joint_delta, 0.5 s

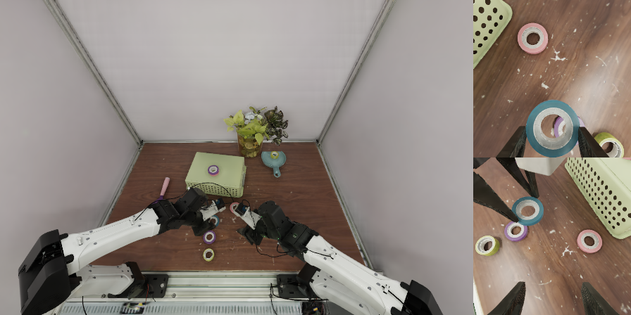R joints 43 55 31 -20 -12 -10, 187 -83 115, 37 63 -69, 85 -52 -2, 57. L joints -48 80 50 -33 6 13, 208 53 91, 23 -41 -88, -88 -48 -1, 53. Camera -53 -65 796, 65 1 -76, 0 -100 -1

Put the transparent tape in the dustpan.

R723585530578683659499 L610566647432528534459
